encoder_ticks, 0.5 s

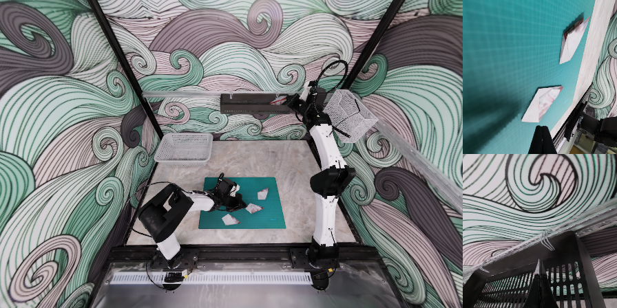R joints 2 135 149 -22 -12 36, 657 -242 415, 96 25 -11, 14 -79 -60, 1. L joints -40 102 40 10 36 -55, 223 -14 39, 1 -78 -63, 3 -63 78, 0. Camera -58 59 800, 65 0 -76, 0 -100 0
2075,3580,3748,1794,1907,2455,1,1597,3209,2509,2166,2456,1418,0

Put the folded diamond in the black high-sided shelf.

2075,3579,3731,1804,1905,2447,0,1597,3209,2509,2166,2456,1418,0
